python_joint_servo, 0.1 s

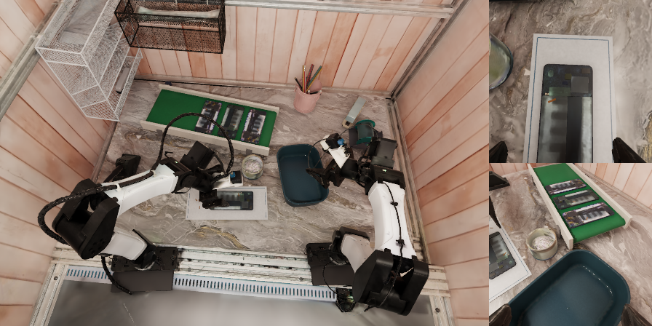R joints -16 55 39 -40 -52 -49, 247 -238 186, 55 67 -51, 77 -64 -2, 92. L joints -39 84 44 -26 26 45, 196 52 75, 1 -56 -83, -100 0 -1, 86. Camera -151 0 942, 46 -2 -89, -3 -100 0
right.servo_j([-0.287, 0.955, 0.678, -0.702, -0.914, -0.854])
right.gripper.move(0.092)
left.servo_j([-0.687, 1.462, 0.773, -0.455, 0.451, 0.789])
left.gripper.move(0.086)

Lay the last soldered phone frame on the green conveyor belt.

right.gripper.move(0.093)
left.servo_j([-0.697, 1.492, 0.738, -0.384, 0.469, 0.800])
